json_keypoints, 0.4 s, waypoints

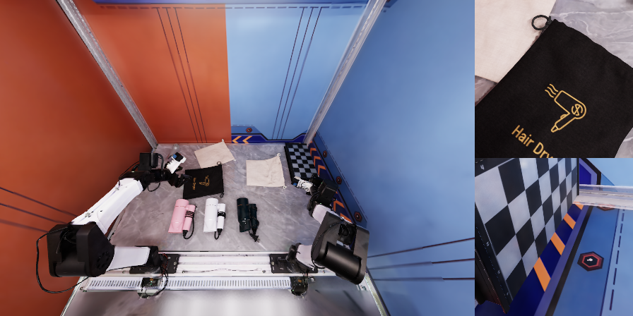R 365 -470 124, 90 -26 -36, 35 -10 93, 31. L 368 214 175, 53 -54 -65, -70 -71 1, 84. Camera -54 -64 793, 65 0 -76, 0 -100 -1
{"right": {"points": [257.8, -439.1, 167.3, 356.3, -467.6, 99.9, 374.1, -472.8, 147.7]}, "left": {"points": [304.3, 278.4, 253.1, 331.7, 177.0, 175.3, 404.7, 250.8, 174.0]}}

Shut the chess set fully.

{"right": {"points": [258.4, -438.3, 171.8, 357.6, -464.0, 104.3, 375.7, -468.7, 152.5]}, "left": {"points": [304.4, 278.6, 253.2, 331.5, 176.9, 175.4, 405.0, 251.3, 174.1]}}
